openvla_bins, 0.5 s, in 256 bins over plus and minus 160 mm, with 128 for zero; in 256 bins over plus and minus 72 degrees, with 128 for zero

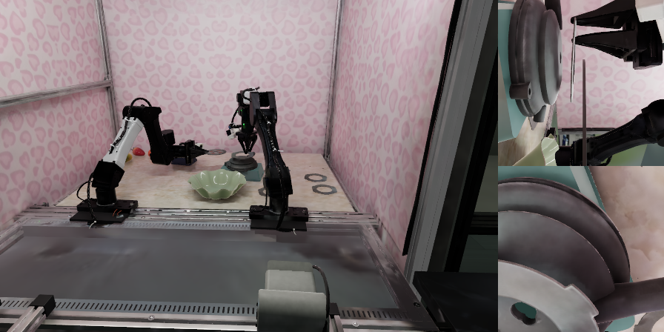R -7 -72 1492, -1 96 29, 57 -23 79, 20. L -196 -63 1473, 99 3 -14, -2 -95 -31, 2. Camera 536, 0 -94 -33

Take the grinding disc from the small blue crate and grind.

118 139 135 127 96 117 25 129 127 128 128 128 128 0
